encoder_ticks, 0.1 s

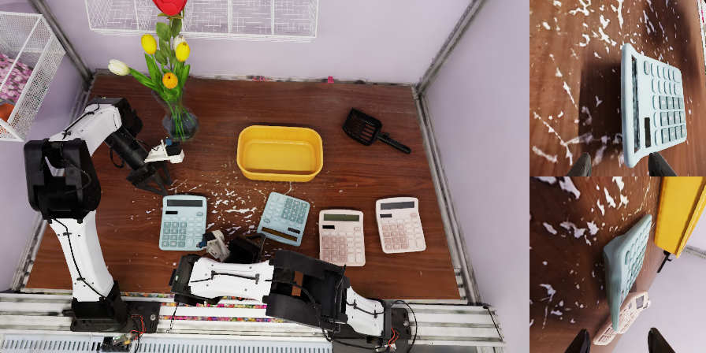R joints 80 126 87 -87 48 30, 167 -33 70, 65 -52 -55, 57 -15 81, 45. L joints 2 128 98 -91 33 93, 319 224 64, -43 -56 -71, -86 1 51, 45. Camera -19 -35 840, 44 -1 -90, 2 -100 2
2960,3484,3040,1061,2592,2390,45,2072,3510,3168,1009,2426,3103,45

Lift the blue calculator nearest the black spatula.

2934,3476,2991,1130,2604,2360,46,2073,3513,3169,986,2428,3107,46
